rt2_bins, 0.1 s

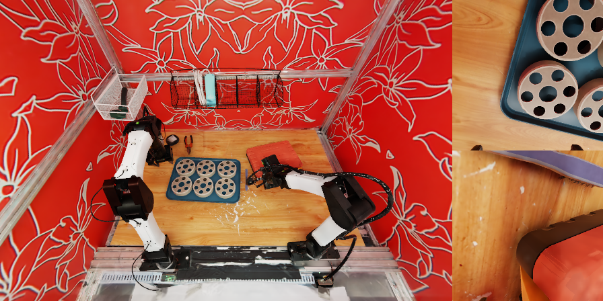R 342 -163 44, 54 10 -83, 82 15 55, 62. L 357 315 192, 11 -1 -99, 18 -98 3, 59. Camera -143 45 865, 64 -2 -77, -5 -100 -2

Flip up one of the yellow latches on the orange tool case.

0 130 128 129 129 127 128 128 128 128 128 128 128 128 86
